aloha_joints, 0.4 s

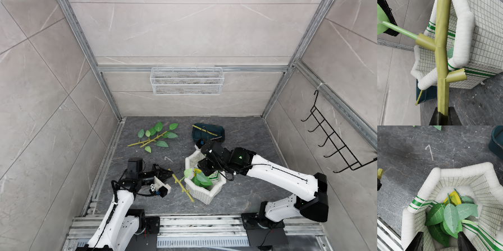R joints 59 82 78 -54 9 23, 206 -9 231, 40 39 -83, 58 -81 -10, 37. L joints -4 47 27 -26 59 111, 192 148 171, 29 -88 -37, -46 21 -86, 9. Camera -127 77 902, 65 -3 -76, -4 -100 1
[-0.076, 0.826, 0.465, -0.460, 1.023, 1.943, 0.10, 1.034, 1.424, 1.370, -0.947, 0.150, 0.396, 0.40]

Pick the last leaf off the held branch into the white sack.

[-0.076, 0.826, 0.472, -0.460, 1.020, 1.943, 0.00, 1.043, 1.409, 1.558, -1.062, 0.042, 0.621, 0.40]
